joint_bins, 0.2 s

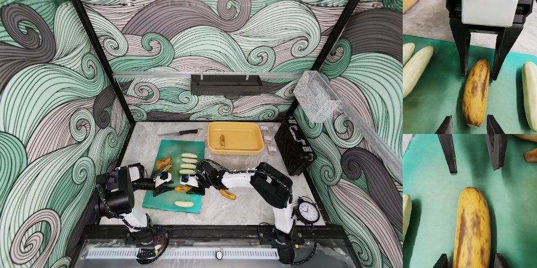R joints 55 116 62 5 -27 -25, 215 128 30, -2 74 -67, 100 1 -1, 42. L joints 17 93 37 -47 60 104, 218 215 63, 13 -87 -48, -99 -15 0, 30. Camera -134 62 892, 65 0 -76, 0 -100 0

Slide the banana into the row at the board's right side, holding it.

128 128 128 128 128 128 115 128 128 128 127 128 129 84
